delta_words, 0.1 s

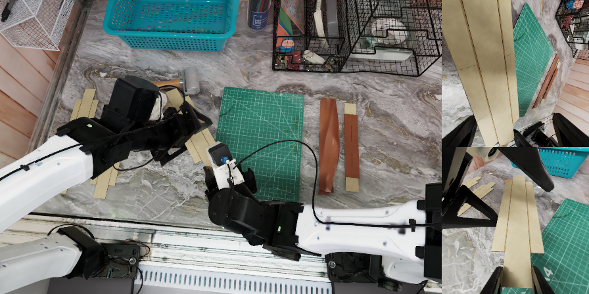R -37 622 192, -46 47 75, 87 8 48, 29. L -81 600 261, 60 74 30, 66 -68 33, 86. Camera 721, -3 93 36, 100 4 0

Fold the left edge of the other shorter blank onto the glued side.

R left 6 up 13 tipnear 2 tipleft 8 close 29 L right 15 up 23 away 11 tipaway 3 tipright 5 open 1
